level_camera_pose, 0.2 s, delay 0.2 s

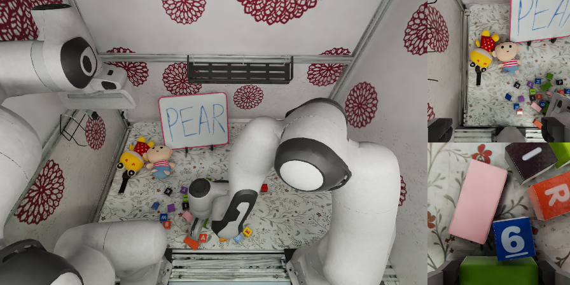R -41 873 301, 0 100 0, 35 0 94, 60. L -314 422 454, 0 100 0, 100 0 2, 78. Camera 888, 0 77 64, 100 0 0
R490718325500600500535500594060 L422605363500600500600500502078

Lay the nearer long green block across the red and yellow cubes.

R493712324501600499535500594049
